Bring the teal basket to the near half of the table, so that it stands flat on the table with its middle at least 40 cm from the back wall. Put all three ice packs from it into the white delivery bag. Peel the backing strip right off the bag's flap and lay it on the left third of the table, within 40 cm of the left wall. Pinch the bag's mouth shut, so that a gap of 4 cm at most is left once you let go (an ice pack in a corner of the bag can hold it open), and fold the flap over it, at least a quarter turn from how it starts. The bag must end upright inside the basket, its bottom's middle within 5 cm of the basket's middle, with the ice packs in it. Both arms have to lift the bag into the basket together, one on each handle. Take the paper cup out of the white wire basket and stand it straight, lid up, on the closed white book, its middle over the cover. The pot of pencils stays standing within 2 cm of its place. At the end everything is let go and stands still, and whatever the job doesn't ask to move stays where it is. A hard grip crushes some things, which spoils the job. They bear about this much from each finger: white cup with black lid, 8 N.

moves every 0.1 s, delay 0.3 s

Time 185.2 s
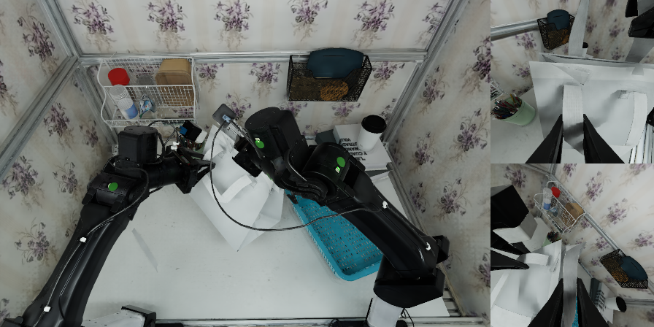C549 R497609365462537585568449552015 L478627363567545559565504424021

R496501499 L499502500
R497501499 L499502501
R497501499 L499503501
R497501499 L499503501
R497501499 L499503501
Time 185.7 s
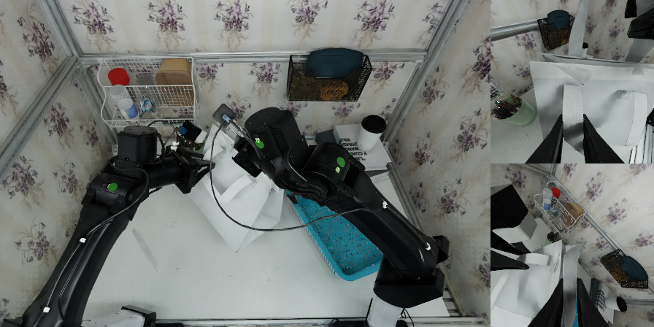C549 R497609365462536585568449552015 L478627363567545560565504424021

R497501499 L499503501
R497502499 L499503501
R512502499499500500500 L514503502499502500500
R527503500499502500500 L529504503499503500500
R529502500 L532503504500504500500
R535499502500503501500 L538502508501504500500
R537496503501503502500 L540500510502504500500
R532497504501502502500 L534500510502504501500
R534495504501502502500 L536497510503504501500
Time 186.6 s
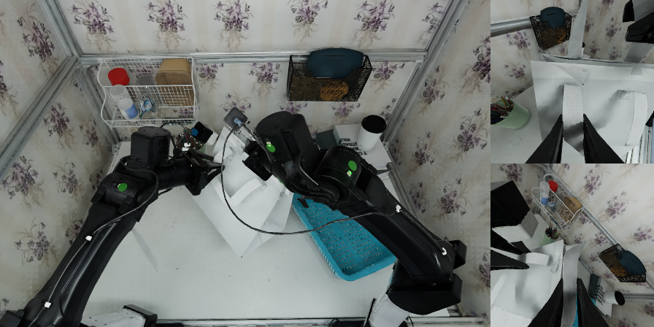C549 R504611364465538585569449551015 L485628362568546557563503422021

R535496505502502501500 L538496510504504501500
R531499505 L534496509504503500500
R534499505501502499500 L537497509504504500500
R535499505501502499500 L539497510504504500500
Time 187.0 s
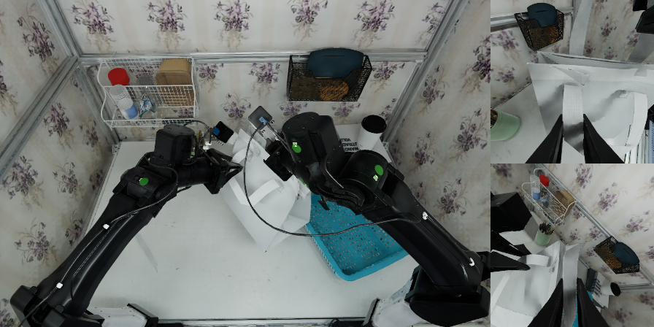C549 R515611364468538587572450548015 L496629363570547553560501420021

R531499505 L535498510503503500500
R535499504502502499500 L539499510503504500500
R537498503502502499500 L541500509502504501500
R532499504 L536500509502503501500
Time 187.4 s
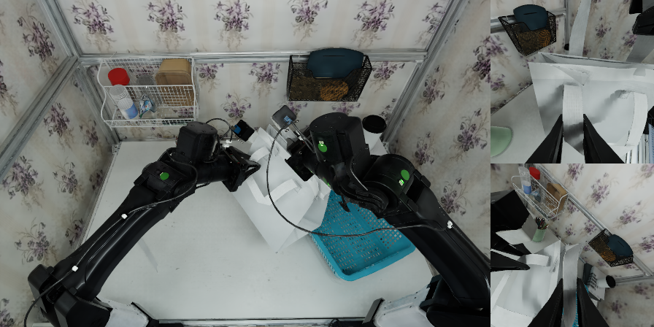C549 R526611364472538588575451545015 L508629364573546550556502417021

R534498503502502499500 L539500509502503500500
R535499503501502498500 L540501508502503500500
R531501504 L536501508502503500500
R535502503500502498500 L539501507502504500500
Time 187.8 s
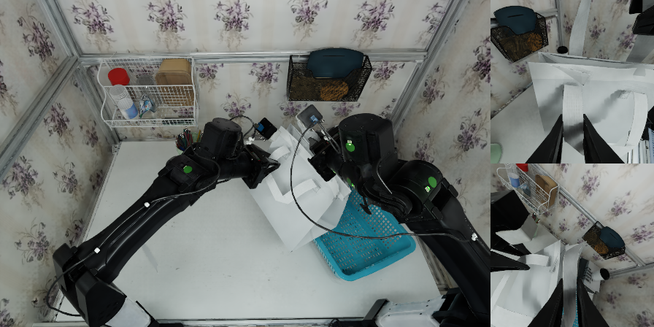C549 R537611364476537590577451541015 L519629365575547547552503414021

R537503503500502498500 L542503507502504501500
R533504502500501497500 L537504506502504501500
R533504501500501497500 L537505506501503501500
R530503501500500497500 L535507506501503502500
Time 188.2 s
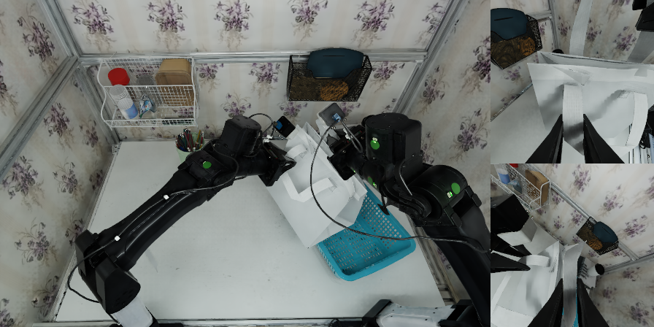C549 R548611365479536591579452537015 L530629367577546544548503413021

R531504501500501497500 L536506506500503502500
R521504500 L525508504
R516504499 L520509503500501502500
R514505499498498498500 L518508502
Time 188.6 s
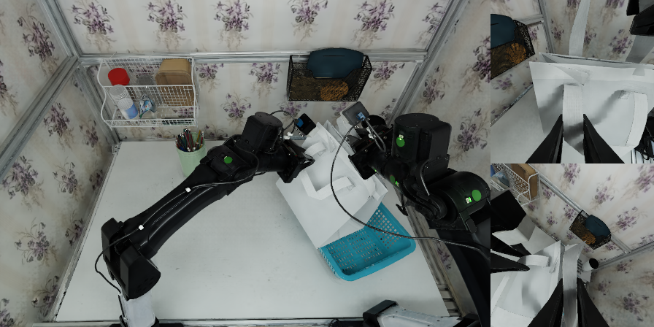C549 R559611366484536592581451533015 L541629368580544541544504410021

R517506499498499497500 L521508502500502502500
R516507498498500497500 L520509501499502502500
R514508497497500497500 L518510500499502503500
R512507497497499498500 L516510499499502503500
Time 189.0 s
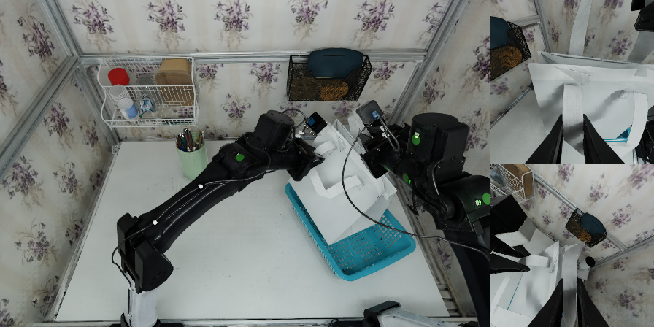C549 R565610366485534593582452531015 L546629370580544541543504410021

R512507496498499498500 L516510499499502503500
R512506496498499498500 L516511499499502502500
R511506495498499498500 L515511499499502502500
R508506495498499498500 L512510499
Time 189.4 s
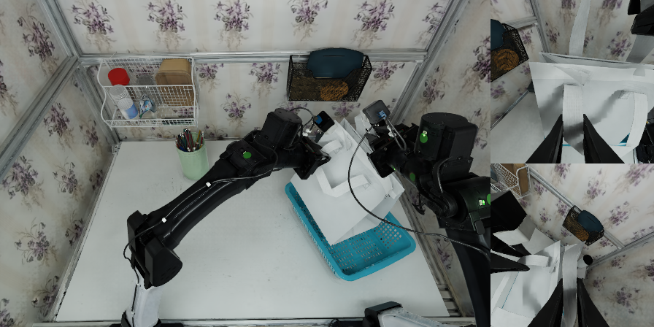C549 R568611367487535593582451530015 L550628370581544539542505409021

R506506495497499497500 L510510498
R504506495497499497500 L509510498
R504506495497499497500 L508510497
R504506495497499497500 L508510497
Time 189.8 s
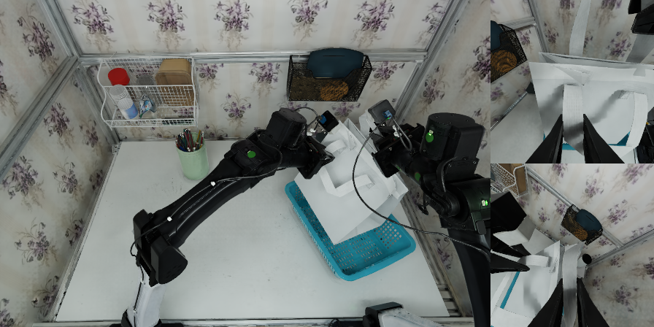C549 R571611367487534593582451529015 L552629371581544539541505409021

R504506495497499497500 L508510497
R504506495497499498500 L508510498
R503505495498499498500 L506509498
R500504496 L503508499
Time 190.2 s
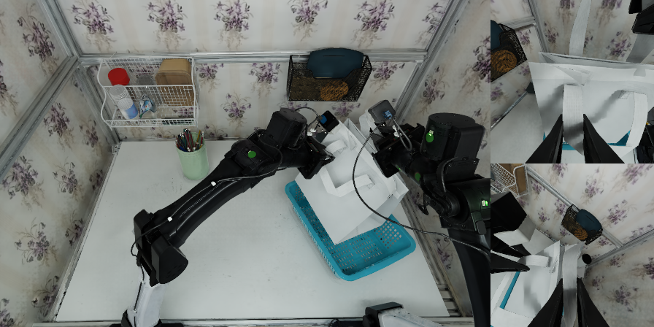C549 R571611367487534593582451529015 L552629371581544539541504409021

R499503496 L501507500
R499503496 L501507500
R499504497 L500507500
R499504498 L500506500
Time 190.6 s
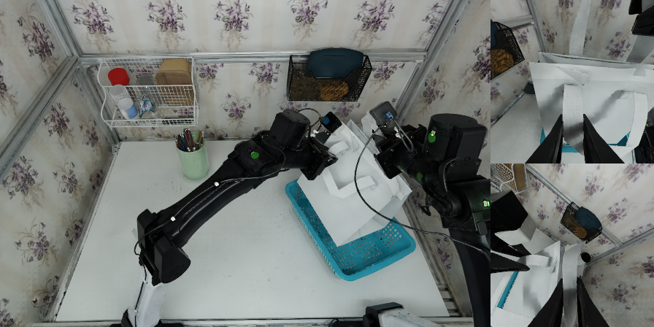C549 R572611367488535593581450529015 L554629370581544538541503409021

R498504498 L500506500
R498504499 L499505501
R498502499 L499504501
R498501499 L499503501
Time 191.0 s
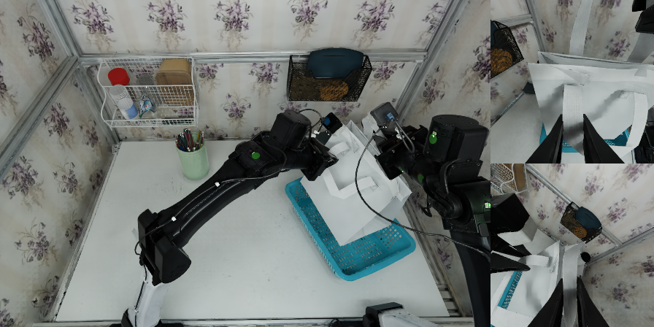C549 R572611366488535593581450529015 L554630370581545538541503409021

R498500499 L499503501
R498499500 L500502501
R498499500 L500502501
R498499500 L500502501
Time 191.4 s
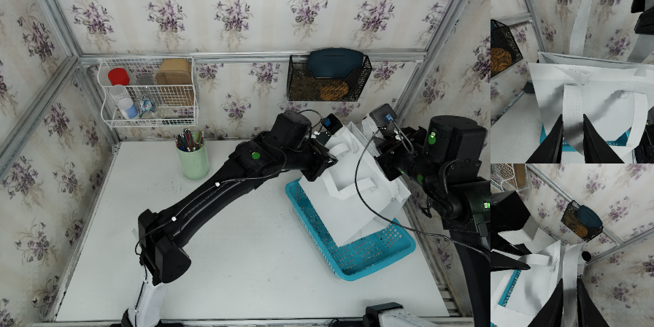C549 R572612366488537592581450530015 L554630370581545538540504409021

R498499500 L500502501
R498499500 L500502501
R498499500 L500502501
R498499500
R498499500
R498499500
R498499500
R502503496500498501500 L504506496
R506507492 L508510492500499501500
R508513489 L510516489
R507513488501497500500 L510516489
R502517493503496500500 L504521493501497499500
R496519498504495500500 L499521498502496498500
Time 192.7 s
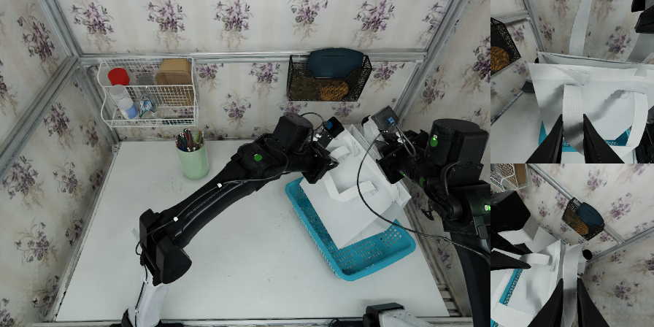C549 R574615365488538592582451531015 L556633369581546537539504408021

R493522502505495500500 L494520501503496497500
R494520504506497500500 L495515503505497496500
R495519504507497499500 L495512503506498496500
R496517504508498499500 L495511503506498496500
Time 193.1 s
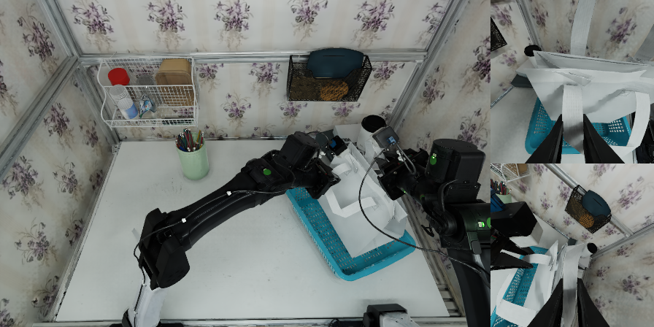C549 R576626361488542590582453533015 L559646366579550535539502408021

R495513504508498499500 L495509504506498495500
R495507504509498500500 L495504504506498495500
R495498504509498500500 L495495504506498495500
R495495504509498500500 L495491505506498496500
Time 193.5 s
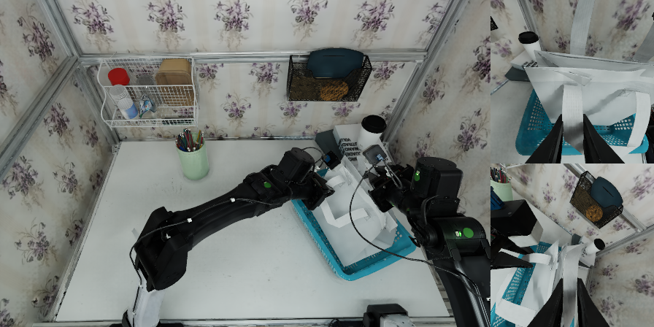C549 R576639362488544589582453534015 L558659366578551535540501408021

R495497504507498500500 L494494503504498497500
R494500504506498500500 L493498503502498498500
R494501504504498500500 L492499502
R494502504503498501500 L491501502
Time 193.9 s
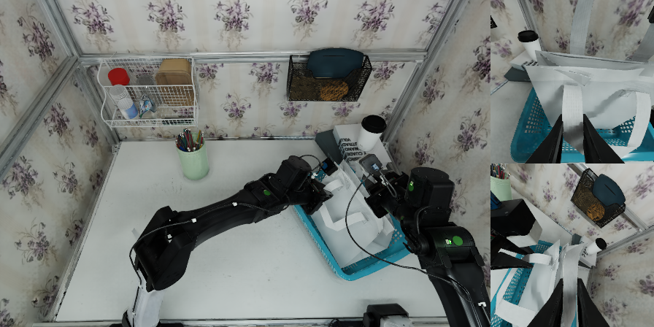C549 R576644362487541590581452533015 L558663366580548537540504408021

R494504504 L490503501
R494506503 L490505501
R494508502 L490507501
R495508502 L490508500
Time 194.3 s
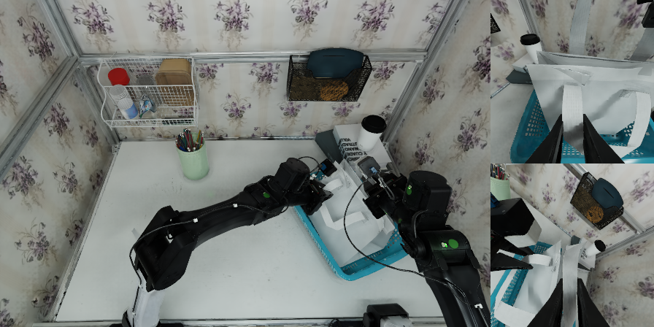C549 R575645363487538592580450532015 L558664367581545538540505409021

R495508502499499501540 L490507500498499502535
R496508502498500501540 L490506499498499503535
R508506504499506499524 L488507500496497503521
R528505508500516496500 L484510504493495503500
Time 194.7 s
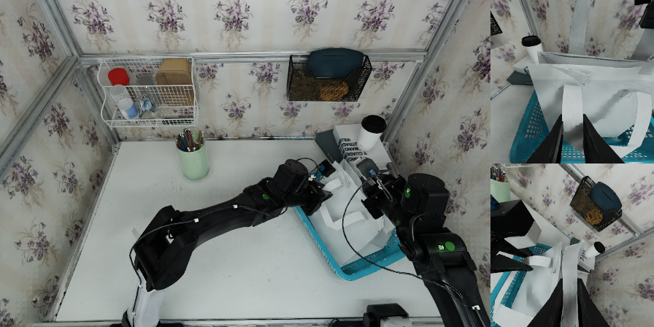C549 R573645363483535592580450534023 L558664367582543539540506409027

R534505510500520494500 L482512506491493503500
R534504510500520494500 L483509507491493503500
R533501510501520494500 L485502507493494502500
R531501509501518494500 L489498504495495501500
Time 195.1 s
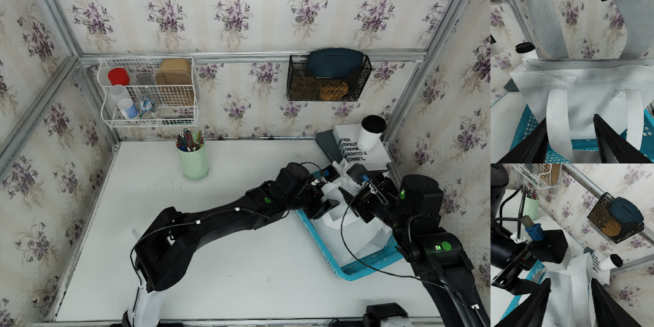C549 R564646360466536587576455548055 L560665365584541536535510407055

R527501508501516494500 L493496501497497501500
R523501507501514495500 L497498499
R519501505501511495500 L499502500
R515500504501509496500 L501503500
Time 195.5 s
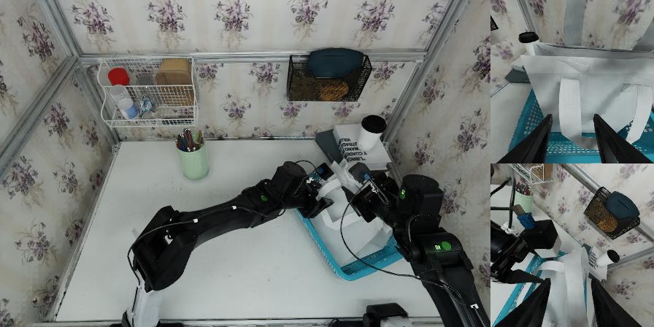C549 R567647362472536589578455543055 L557666367581545538540506408055

R512500502500507497500 L501502500
R509500502500505498500 L502501501
R505500501500503498500 L502501500
R502500500 L502500500
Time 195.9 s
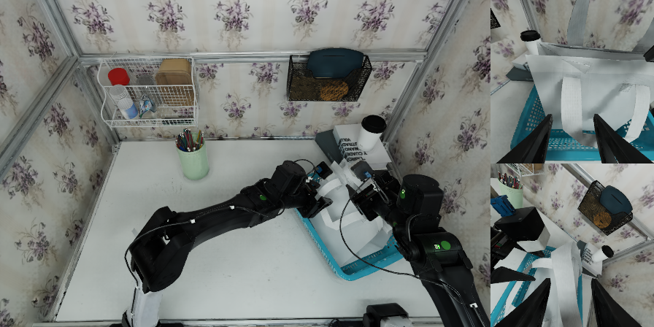C549 R570647363479536591580452537055 L556666366580546538541504409055

hold
hold
R498499499
R498499499
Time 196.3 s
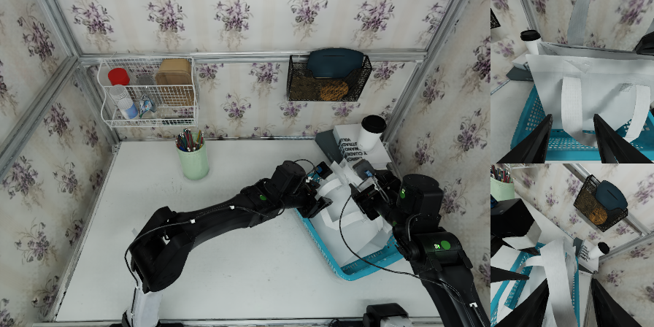C549 R573647364484537592580451534055 L556666366580546538541504409055

R499499499
hold
R501494487 L491493496
R503489474 L481485491
R505484463 L471476487
R507480458 L464468484
R506485462 L465460486
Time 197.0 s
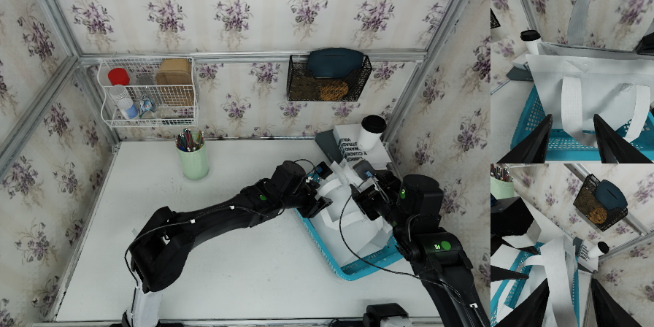C549 R573647362485537592580451534055 L556666366580546538541505409055

R504492466497499501500 L468462486
R502499472495498500500 L473470486
R500503480495498500500 L481484489497501502500
R499501484496498500500 L484484491498501502500
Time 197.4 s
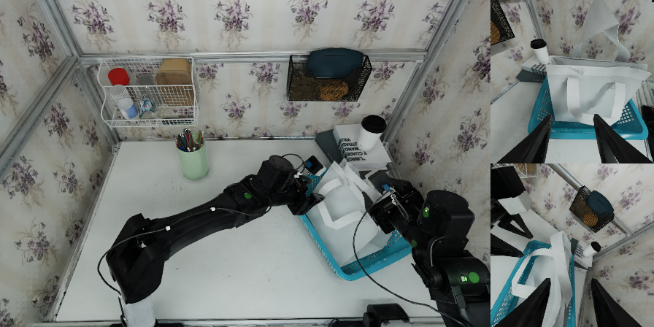C549 R576639351486532594581449530055 L547654363581543540542506409055

R498500487497498501500 L486482492
R499498487 L485477493
R500497488 L486474493
R499497489 L488476493
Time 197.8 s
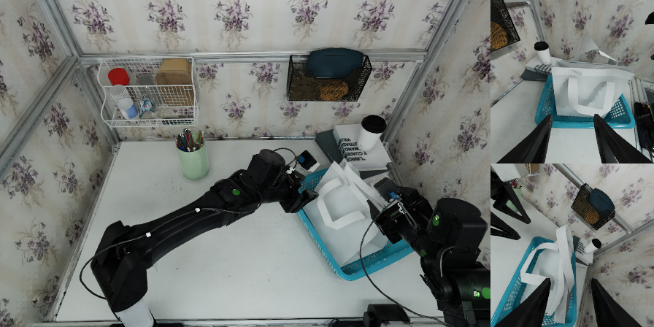C549 R576639345485535593580450532055 L542649360580546539542505409055

R499497491 L489481493
R498497492 L490484494
R499496492 L491486495
R499496492 L491484495
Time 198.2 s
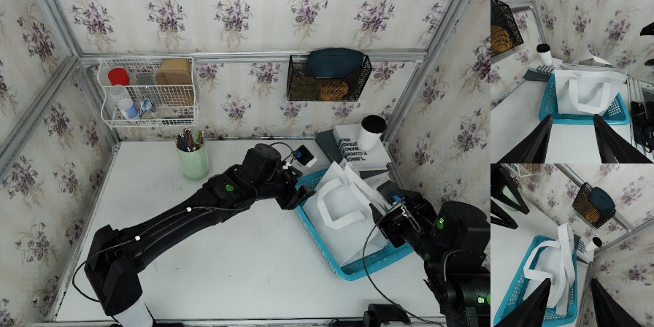C549 R577638343485536592581450532055 L539643359580546540542505409055

R499496492 L491483495
R498497493 L492484495
R498497494 L493486496
R498498495 L494488496
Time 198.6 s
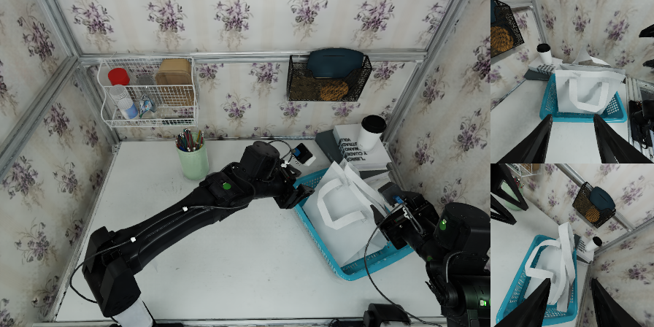C549 R577638342485536592581450532055 L538642359579547539542505409055

R498497496 L495490496
R498497496 L495490497
R498497497 L495489497
R499499497 L496490497
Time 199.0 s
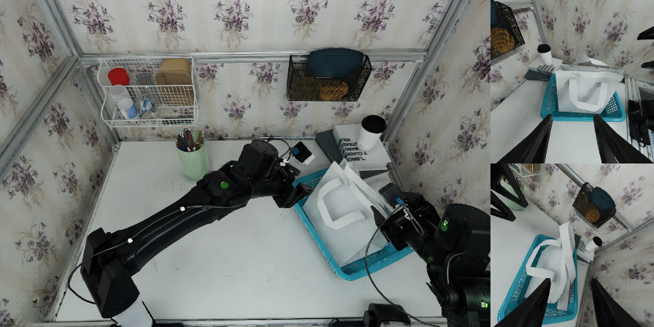C549 R577638341485536592580451533055 L537640359579547539542505409055

L498492498
L500497499
hold
L500504500
